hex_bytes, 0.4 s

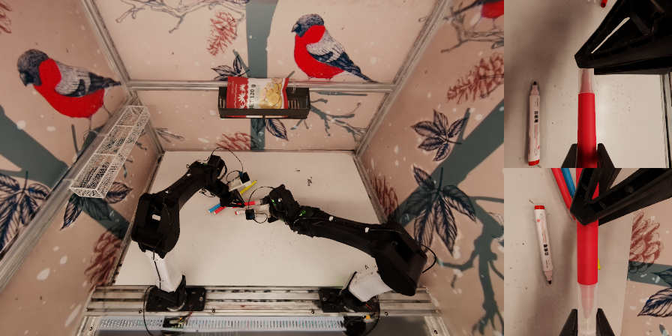R 51 731 422, -45 62 64, -12 -76 64, 15. L -35 729 414, 72 68 -15, 17 -38 -91, 14. Camera 874, 1 77 64, 100 -1 0

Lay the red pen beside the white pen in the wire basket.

7AC7E77A68158277DAB4779F81A7947ED7FB7ECFFF
